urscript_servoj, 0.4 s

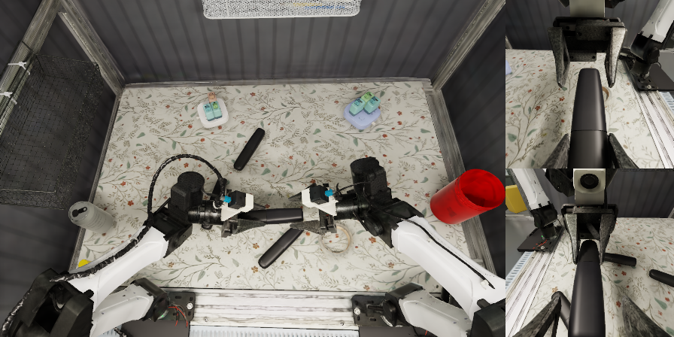R joints 22 72 37 -5 -63 -38, 207 -56 182, -3 96 -29, 100 3 -1, 58. L joints -30 73 30 15 55 23, 201 29 168, 2 -96 -27, -100 -2 0, 33. Camera -1 -3 868, 42 7 -90, 2 -100 -6
servoj([0.3780, 1.2560, 0.6407, -0.0942, -1.0974, -0.6642]) # right
rq_move(92) # right
servoj([-0.5193, 1.2744, 0.5210, 0.2697, 0.9673, 0.4090]) # left
rq_move(160) # left

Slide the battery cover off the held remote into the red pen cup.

servoj([0.3780, 1.2560, 0.6407, -0.0985, -1.0963, -0.6637]) # right
rq_move(205) # right
servoj([-0.5192, 1.2757, 0.5210, 0.2697, 0.9650, 0.4090]) # left
rq_move(255) # left
